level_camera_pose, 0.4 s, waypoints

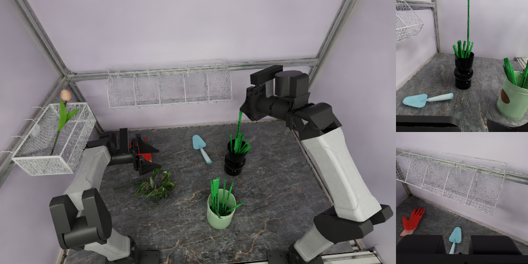R 146 438 478, -49 38 78, 85 1 53, 4. L -173 636 413, 95 18 26, 27 -2 -96, 74. Camera 858, -1 75 66, 100 2 0
R537610370451538578585501553004 L457659353595518526527498404074

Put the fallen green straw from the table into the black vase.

R541620374449535579584500554002
